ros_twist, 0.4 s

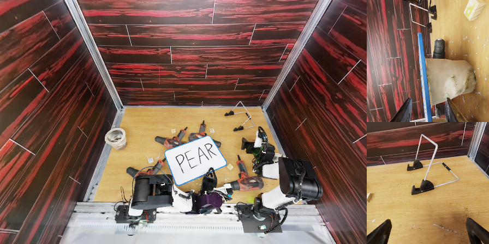R 372 -347 96, 95 -2 -30, -5 -100 -8, 94. L 167 -75 114, 95 -29 -15, -13 7 -99, 40. Camera -134 62 897, 63 0 -78, 0 -100 -1

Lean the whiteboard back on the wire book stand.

right_twist: {linear: {x: 0.000, y: 0.000, z: 0.000}, angular: {x: 0.00, y: 0.00, z: 0.00}}
right_gripper: {position: 0.094}
left_twist: {linear: {x: 0.039, y: -0.008, z: -0.008}, angular: {x: 0.00, y: -0.01, z: 0.03}}
left_gripper: {position: 0.039}
